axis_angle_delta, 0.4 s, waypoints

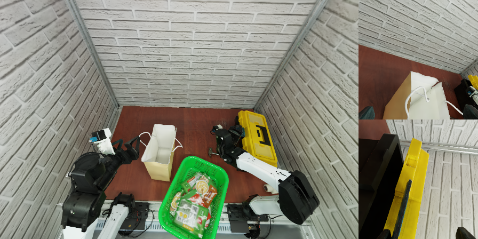R 361 -270 225, 75 -64 -17, 19 -4 98, 61. L 188 255 391, 94 -25 -21, -13 -87 47, 88. Camera -99 60 890, 63 0 -78, 2 -100 2

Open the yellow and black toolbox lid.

right position: -0.9 -4.4 5.5; rotation: 0.95 0.26 0.17 12.7; gripper: 6.0
left position: 0.0 0.0 0.0
